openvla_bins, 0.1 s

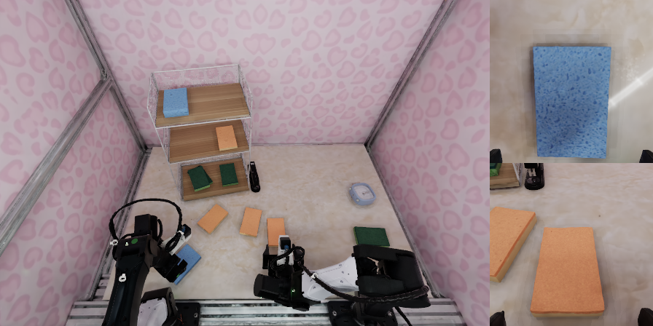R 125 299 840, 0 -44 90, 100 -2 -1, 88. L -236 322 789, 17 46 87, 78 48 -40, 91. Camera 894, -1 -64 -77

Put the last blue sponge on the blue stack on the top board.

126 126 136 127 127 128 240 129 130 134 129 128 128 254
